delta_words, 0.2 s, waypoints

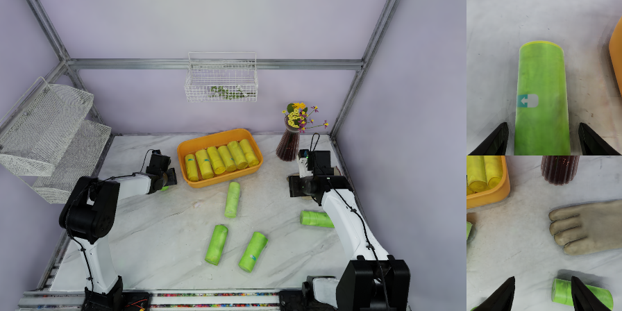R 233 715 452, -4 83 55, 100 0 9, 58. L -299 855 580, -14 77 62, 97 0 22, 70. Camera 883, 0 77 63, 100 0 0

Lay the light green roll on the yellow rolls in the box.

R right 0 open 1 L left 1 down 2 near 2 tipnear 1 close 4
